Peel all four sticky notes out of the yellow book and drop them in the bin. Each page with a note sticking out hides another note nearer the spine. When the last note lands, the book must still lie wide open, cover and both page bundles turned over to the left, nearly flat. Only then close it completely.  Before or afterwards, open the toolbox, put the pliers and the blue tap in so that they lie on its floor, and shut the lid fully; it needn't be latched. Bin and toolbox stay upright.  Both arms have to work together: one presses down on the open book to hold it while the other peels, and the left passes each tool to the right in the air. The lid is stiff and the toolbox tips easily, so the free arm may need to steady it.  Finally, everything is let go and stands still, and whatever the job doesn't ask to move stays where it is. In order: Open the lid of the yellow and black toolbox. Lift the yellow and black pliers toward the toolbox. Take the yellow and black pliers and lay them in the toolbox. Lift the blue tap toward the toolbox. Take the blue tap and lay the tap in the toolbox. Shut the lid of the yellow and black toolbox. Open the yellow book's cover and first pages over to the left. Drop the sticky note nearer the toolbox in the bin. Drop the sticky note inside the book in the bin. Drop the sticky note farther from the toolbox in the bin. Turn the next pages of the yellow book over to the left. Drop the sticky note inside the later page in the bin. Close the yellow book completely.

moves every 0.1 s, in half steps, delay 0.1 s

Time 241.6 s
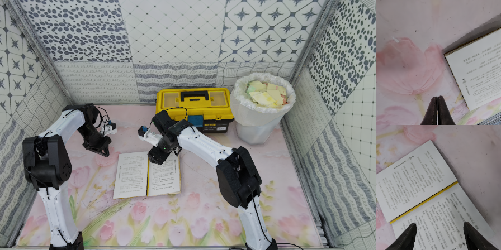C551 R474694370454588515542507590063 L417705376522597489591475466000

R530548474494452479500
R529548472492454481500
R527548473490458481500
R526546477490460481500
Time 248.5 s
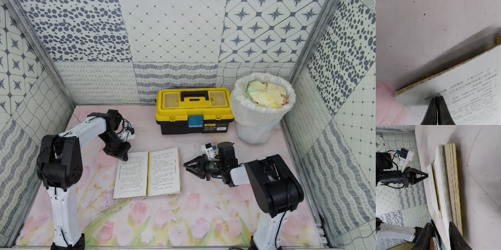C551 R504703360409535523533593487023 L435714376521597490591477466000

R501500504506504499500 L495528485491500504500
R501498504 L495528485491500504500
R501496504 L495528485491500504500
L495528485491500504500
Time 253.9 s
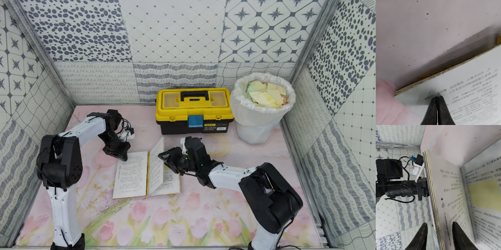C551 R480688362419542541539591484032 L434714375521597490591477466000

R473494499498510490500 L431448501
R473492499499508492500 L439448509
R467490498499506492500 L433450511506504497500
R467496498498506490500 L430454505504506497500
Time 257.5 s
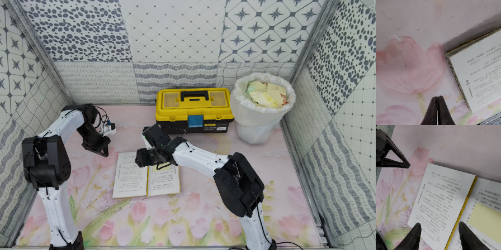C551 R461693363441577525577545544051 L416705376522597488591475466000

R530528496516442477500
R533542492513444473500
R536556487511444470500
R537562489509444470506
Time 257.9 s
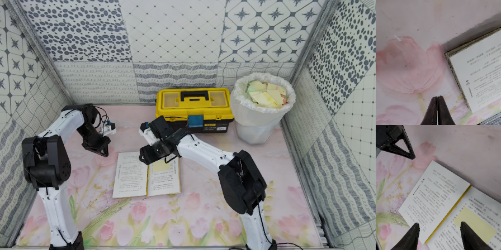C551 R465689366441578519566534567054 L416705376522597488591475466000

R539562489507444470506
R539560491507444470506
R539558489507444470500
R538558487507442470500
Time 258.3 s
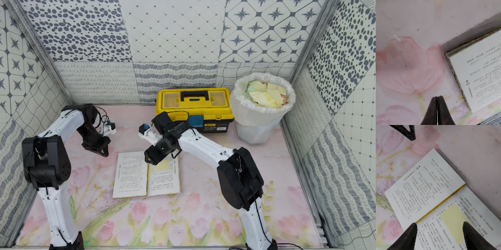C551 R470692368446583513551521583061 L416705376522597488591475466000

R540560484504442469500
R542560486504444469506
R544560486504444469506
R546558485502448469506
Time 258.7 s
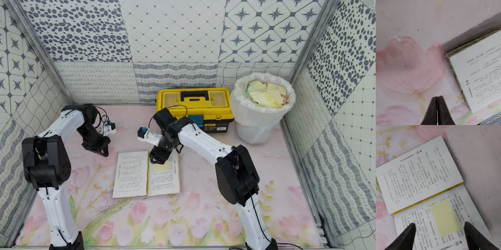C551 R474693369452587507530509595066 L416705376522597489591476466000

R542558486503454471500
R540556486501460473500
R532554484498472476500
R530552486496474478500
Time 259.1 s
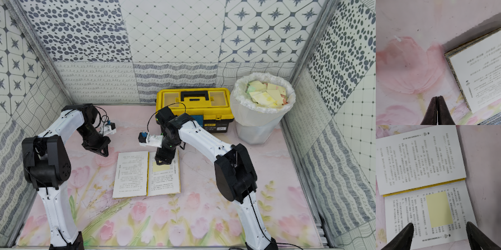C551 R478695369458591503511501599070 L416705376522597489591476466000

R529550491498474478500
R533552492498472476500
R533552492498474476500
R528550489494482479500
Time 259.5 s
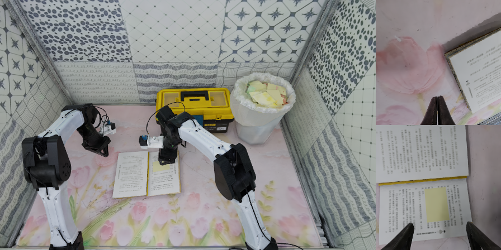C551 R480696370462592503499497600070 L416705376522597489591476466000

R524548485491488483500
R517546485489492486500
R515546485489496486500
R514546485489498486500
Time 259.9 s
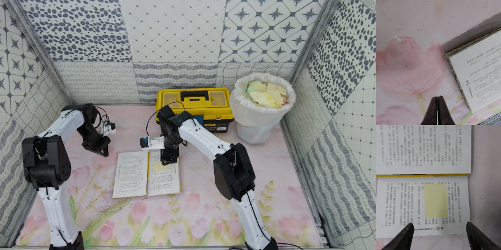C551 R481696370464593502494495600070 L416705376522597489591476466000

R514546485489498486500
R512540486490498488500
R508524490493498493500
R505506495
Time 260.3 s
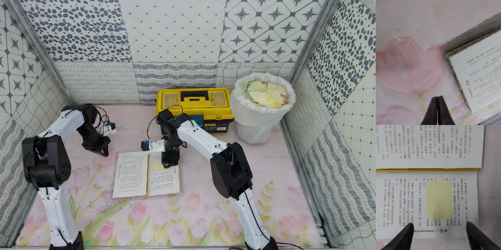C551 R483702369469595498493500600070 L416705376522597489591476466000

R500496498
R498494498
R498494500
R500496500
R498496500
R498496500
R498496500
R498496500
R498496500
R498496500
R496518503501500494500 L528504497
R493542505500500488500 L558508495
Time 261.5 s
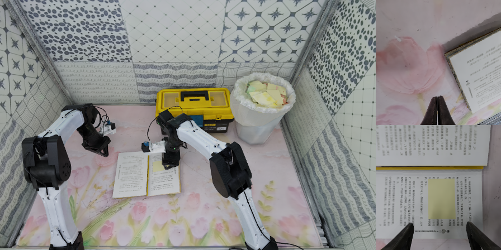C551 R483702368470595497492501600070 L416705376522597489591476466000

R495548507501500486500 L562510495
R496558503499500486500 L567516489
R502558498498500488500 L559520489498494498500
R500548500499500492500 L549520489498492498500
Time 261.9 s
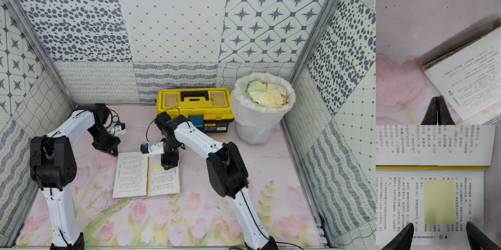C551 R482706369473596498492500600070 L427706376521597489590477463000

R502544500499502494500 L539526491498492498500
R506544497497502493500 L533528492498494498500
R507544495497502493500 L527530493498494498500
R507540495497500493500 L521530492498494498500
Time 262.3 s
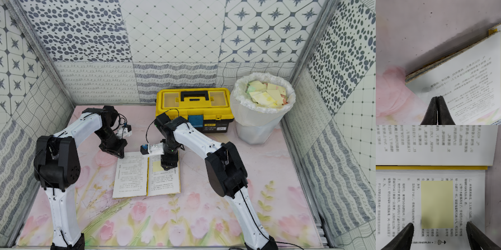C551 R482708370474596499492499600070 L433709376520597490590477464000

R507538495497500494500 L510530490496496499500
R505534495495502495500 L504532487494496499500
R505532495495502495500 L497532486492498500500
R505530495495502495500 L497536484490498502500
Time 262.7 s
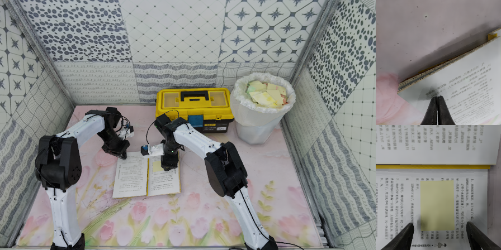C551 R482709370474597499492499600070 L435711376521597491591478465000

R505530495497502494500 L495540483488498502500
R505526495497500494500 L494540481488498502500
R505520495 L494540481488498502500
R502510498 L494538481488498502500
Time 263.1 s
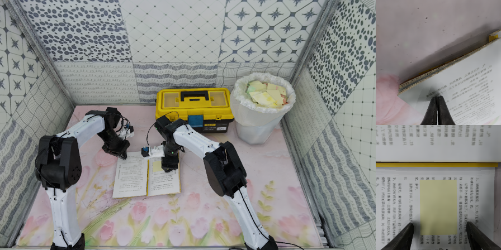C551 R483712370475597497492501600070 L435711376521597492591478465000

L494536481488498502500
L494536481488498502500
R500502498500500498470 L494536481488498502500
R502502500500500498470 L495532485488498502500
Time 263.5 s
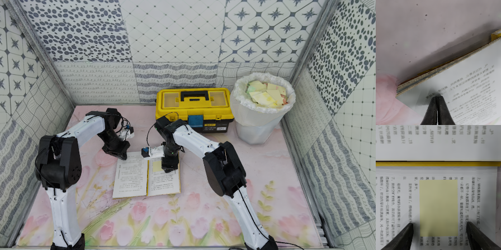C551 R483712370476597498492500600064 L435712376521597491591478465000

R504504497498500498483 L497530484490498502500
R504504497498500498493 L497528484490500502500
R504506497498500498493 L497526484490500502500
R504506497498500498493 L497526484490500502500
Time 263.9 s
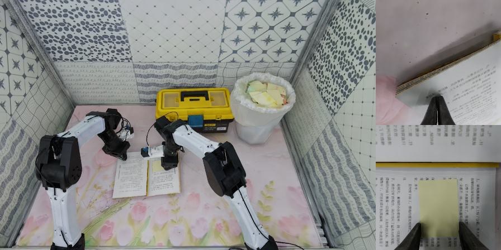C551 R482712370476597498492500600049 L435713376520597491591478465000

R504504497 L497526484490500502500
R504504497 L497526484490500502500
R504504497 L497526484490500502500
R502504500 L497526484490500502500
R502504500 L497526484490500502500
R502504500 L497526484490500502500
R502504500 L497526484490500502500
R502504500 L497526484490500502500
R502504500 L497526484490500502500
R500504500 L497526484490500502500
R500504498 L497526484490500502500
R500504498 L497526484490500502500
L497526484490500502500
R496484499500502490490 L499526484490500502500
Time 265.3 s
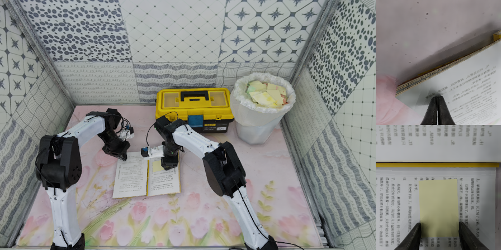C551 R482712370476597498492500600049 L435713376520597491591478465000

R489464498502500479490 L499526484490500502500
R507436505508508476490 L497526484490500502500
R523412506515516481490 L497526484490500502500
R556386514524528496490 L497526484490500502500
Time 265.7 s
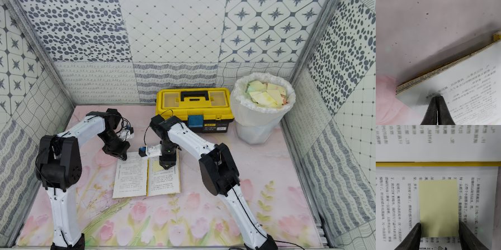C551 R483711370486599496493503600048 L435713376520597491591478466000

R580360528532536506490 L497526484490500502500
R566364526532530510490 L497526484490500502500
R562344547540532519490 L497526484490500502500
R557344553545534522490 L497526484490500502500
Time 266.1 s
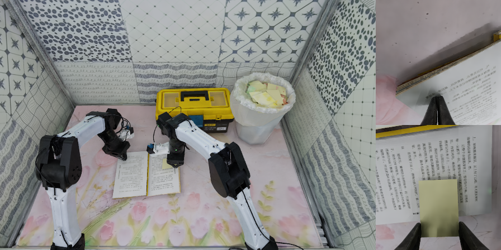C551 R494702370492600502506498600048 L435713376520597491591478466000

R572342546545538522490 L497526484490500502500
R552364537538530519490 L497526484490500502500
R555354543541532521490 L497526484490500502500
R559352542543534523490 L497526484490500502500
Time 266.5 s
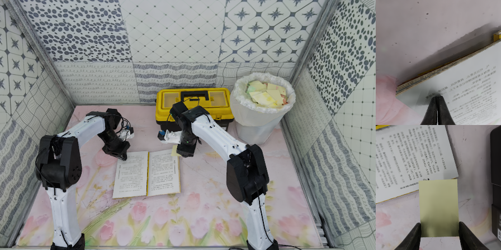C551 R505689374489598516523486596048 L435713376520597491591478466000

R575344541543540523490 L497526484490500502500
R557360532539530521490 L497526484490500502500
R560352536541532521490 L497526484490500502500
R563350535541534521490 L497526484490500502500
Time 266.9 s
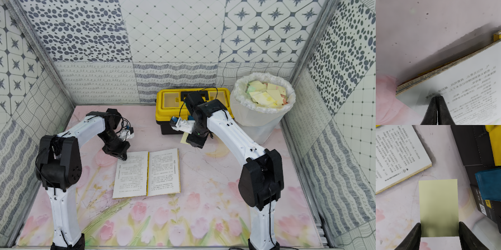C551 R516678379489595528539478589048 L435713376520597491591478466000

R548368528536526518490 L497526484490500502500
R561348533541530521490 L497526484490500502500
R571336533543534523490 L497526484490500502500
R555352522538528519490 L499526484490500502500
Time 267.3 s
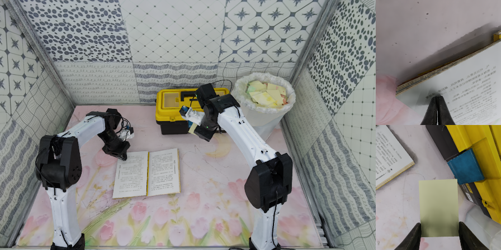C551 R524670384489592537552474581048 L435713376520597491591478466000

R568346526541530521490 L499526484490500502500
R576342525541532523490 L497526484490500502500
R558362518538526519490 L497526484490500502500
R571356523541530521490 L497526484490500502500
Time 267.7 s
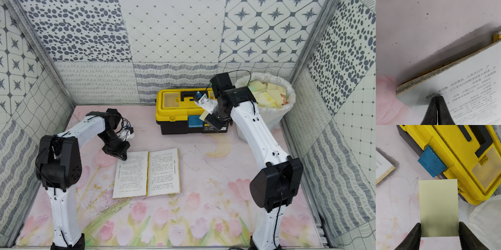C551 R535659390492588547565470569048 L435713376520597491591478466000

R578354524541530523490 L497526484490500502500
R559364520539522521490 L497526484490500502500
R561374521536522520490 L497526484490500502500
R554396518532520520490 L497526484490500502500
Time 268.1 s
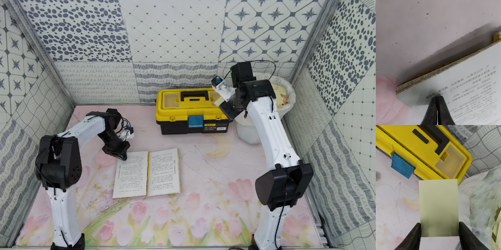C551 R548648395495583556577468555048 L435713376520597491591478466000

R557396524532520520490 L497526484490500502500
R571406532533520522490 L497526484490500502500
R576414537532520520490 L497526484490500502500
R572420537532518520490 L497526484490500502500
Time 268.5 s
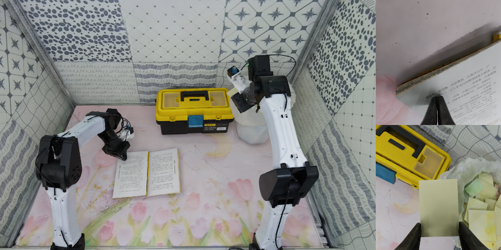C551 R559643399496579561585470543048 L435713376520597491591478466000

R567420542536516520490 L497526484490500502500
R565420545538514519490 L497526484490500502500
R563420543538512519490 L497526484490500502500
R543418535537508513490 L497526484490500502500
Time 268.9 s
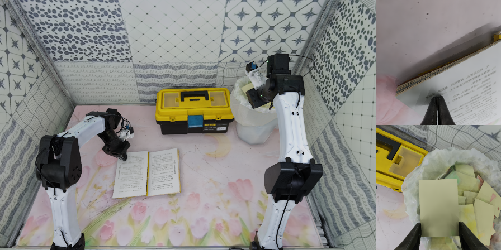C551 R573643404498577564591476533048 L435713376520597491591478466000

R532420531537504511490 L497526484490500502500
R523420526536502509490 L497526484490500502500
R523422526534502508490 L497526484490500502500
R525430524532502506490 L497526484490500502500
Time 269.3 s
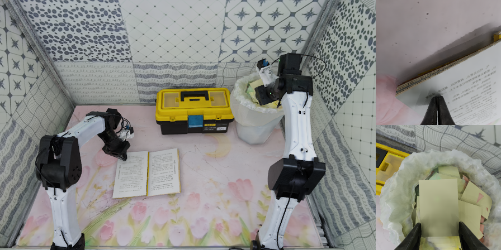C551 R580643408497573568594479527048 L435713376520597491591478466000

R522434522529502505490 L499526484490500502500
R515426517531500504490 L499526484490500502500
R511422516531500502490 L497526484490500502500
R511424514529500503490 L497526484490500502500
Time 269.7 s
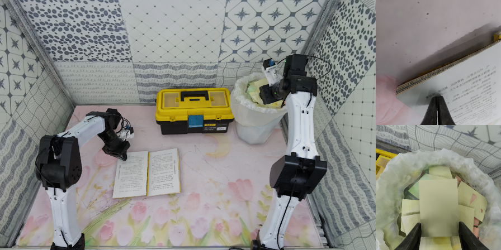C551 R584644410496572569595481525048 L435713376520597491591478466000

R511428514527502503490 L497526484490500502500
R513428516529502503490 L497526484490500502500
R508422513529500501490 L497526484490500502500
R504416509531500500490 L497526484490500502500
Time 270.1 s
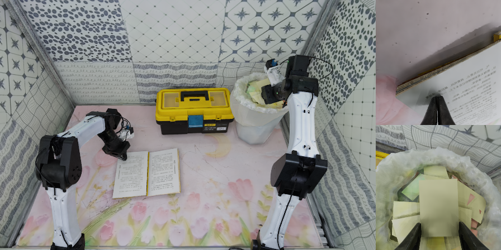C551 R586646411496572570596483523048 L435713376520597491591478466000

R499418506528498499518 L497526484490500502500
R497418507528498499518 L497526484490500502500
R497420505526498499513 L497526484490500502500
R497420505526498499500 L497526484490502502500
